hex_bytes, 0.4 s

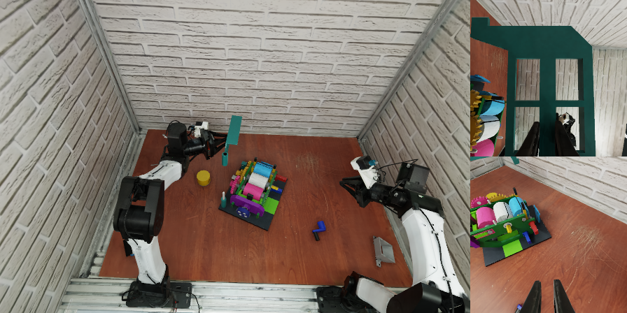R 385 654 408, -53 54 65, 78 0 63, 15. L -9 643 577, 93 4 37, 2 -100 7, 16. Camera 905, 3 79 61, 100 -4 0

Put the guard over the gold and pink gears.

800800800800800800D756ED6577B47D2782831FFF
